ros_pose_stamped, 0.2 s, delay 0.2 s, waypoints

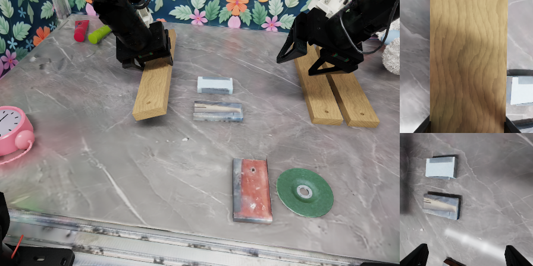R 338 -144 148, 37 39 -84, 9 -92 -38, 72. L 433 140 73, 40 -27 -88, 4 -95 31, 62. Camera -104 28 419, 69 1 -73, 4 -100 2
right_pose: {position: {x: 0.3377, y: -0.1440, z: 0.1485}, orientation: {x: -0.960, y: -0.007, z: -0.196, w: 0.201}}
right_gripper: {position: 0.0723}
left_pose: {position: {x: 0.4327, y: 0.1398, z: 0.0734}, orientation: {x: 0.967, y: 0.053, z: 0.200, w: 0.148}}
left_gripper: {position: 0.0619}

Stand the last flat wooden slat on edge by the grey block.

right_pose: {position: {x: 0.2938, y: -0.0739, z: 0.1735}, orientation: {x: -0.920, y: -0.021, z: -0.195, w: 0.340}}
right_gripper: {position: 0.0717}
left_pose: {position: {x: 0.3574, y: 0.0551, z: 0.1355}, orientation: {x: 0.895, y: 0.183, z: 0.247, w: 0.322}}
left_gripper: {position: 0.0207}
